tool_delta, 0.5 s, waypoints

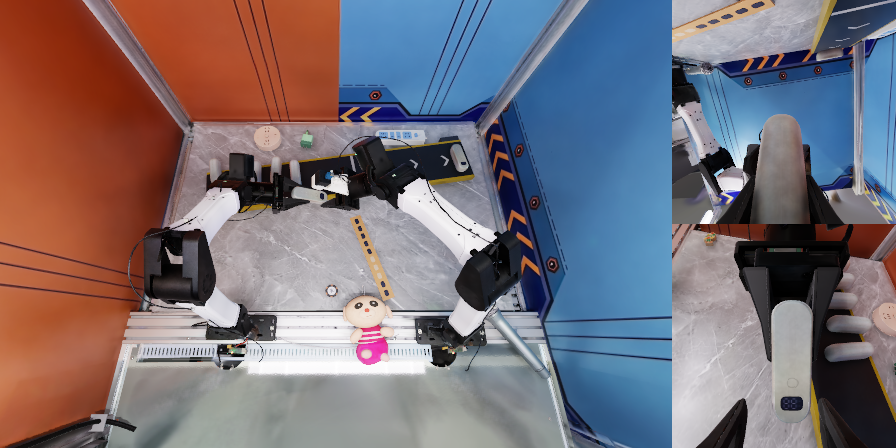R -25 655 338, -78 62 8, -2 -16 99, 51. L -84 672 347, 98 18 4, -1 -15 99, 34. Camera 853, 0 93 36, 100 0 0

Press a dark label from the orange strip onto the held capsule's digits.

R502504501500501500501 L500500500500500500481
